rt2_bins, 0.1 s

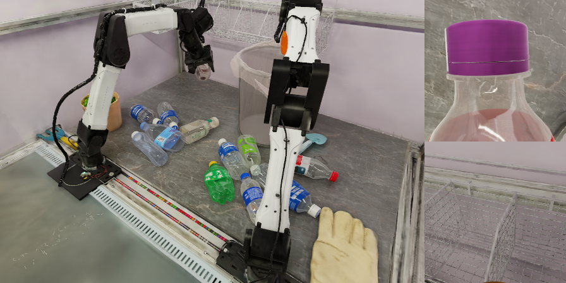R 585 -81 414, 92 34 -17, 35 -94 0, 40. L 502 218 176, 45 -6 -89, 49 -81 31, 55. Camera -255 -355 577, 63 45 -63, 58 -82 0

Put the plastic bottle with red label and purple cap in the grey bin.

0 128 128 128 128 128 128 255 126 125 136 127 122 123 214
